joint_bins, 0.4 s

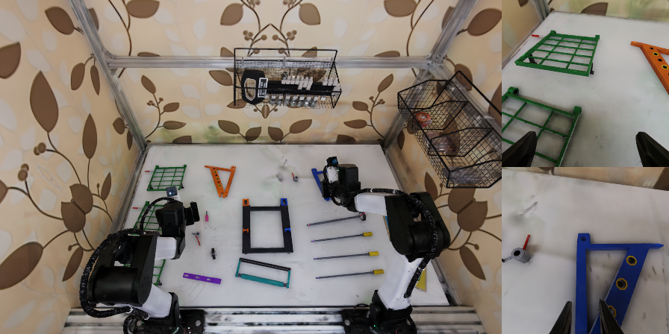R joints 8 109 56 13 -2 -3, 478 -233 56, 75 14 -65, 19 -98 1, 24. L joints -2 87 21 34 -14 -7, 362 329 67, 83 20 -52, 22 -97 -1, 93. Camera -130 63 898, 63 0 -77, 0 -100 0

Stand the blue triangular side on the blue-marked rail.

128 127 127 126 130 129 65 128 128 128 128 128 128 255
